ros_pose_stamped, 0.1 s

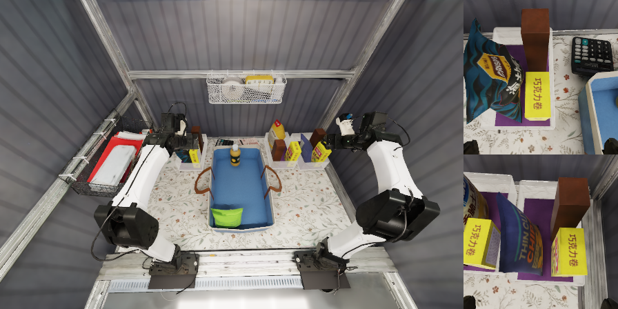R 446 -428 275, 70 3 -71, 5 -100 0, 88. L 459 269 281, 71 -2 -71, -3 -100 0, 88. Camera -50 61 797, 63 -1 -77, -2 -100 -1
right_pose: {position: {x: 0.4462, y: -0.4277, z: 0.2750}, orientation: {x: -0.926, y: -0.024, z: -0.378, w: 0.007}}
right_gripper: {position: 0.0883}
left_pose: {position: {x: 0.4590, y: 0.2693, z: 0.2809}, orientation: {x: 0.923, y: -0.014, z: 0.384, w: 0.007}}
left_gripper: {position: 0.0880}

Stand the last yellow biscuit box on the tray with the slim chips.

right_pose: {position: {x: 0.4453, y: -0.4263, z: 0.2789}, orientation: {x: -0.923, y: -0.025, z: -0.383, w: 0.008}}
right_gripper: {position: 0.0882}
left_pose: {position: {x: 0.4589, y: 0.2693, z: 0.2811}, orientation: {x: 0.923, y: -0.014, z: 0.384, w: 0.007}}
left_gripper: {position: 0.0886}
